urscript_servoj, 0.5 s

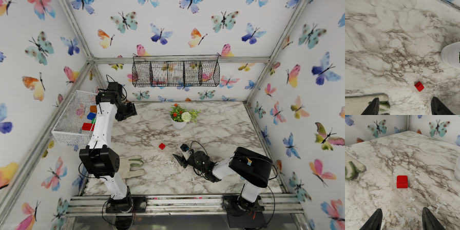R joints 55 104 27 60 3 0, 253 33 90, 61 74 -28, 77 -63 0, 53. L joints 3 103 113 -77 10 -17, 399 297 265, 39 -14 -91, 24 -94 25, 60. Camera -117 65 897, 63 -1 -78, -1 -100 0
servoj([0.9575, 1.8084, 0.4678, 1.0490, 0.0584, 0.0071]) # right
rq_move(107) # right
servoj([0.0459, 1.8003, 1.9713, -1.3465, 0.1678, -0.2956]) # left
rq_move(87) # left

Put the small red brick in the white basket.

rq_move(104) # right
servoj([-0.2350, 1.9863, 1.7970, -1.3124, 0.2415, -0.9955]) # left
rq_move(86) # left
